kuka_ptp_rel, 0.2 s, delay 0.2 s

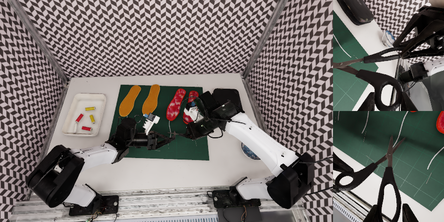R joints 30 79 70 -61 -17 11, 236 -112 168, 11 41 -91, 39 -86 -34, 29. L joints -36 87 32 36 50 -38, 224 -14 148, 4 -98 -21, -57 -20 80, 33. Camera -94 8 877, 54 -3 -84, -5 -100 1

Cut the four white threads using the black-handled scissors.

R: PTP_REL {A1 0.71, A2 -0.12, A3 0.20, A4 -0.34, A5 1.26, A6 1.14}
R: GRIP(0.0)
L: PTP_REL {A1 -3.10, A2 -0.32, A3 3.33, A4 -5.57, A5 -5.82, A6 -0.69}
L: GRIP(0.0)
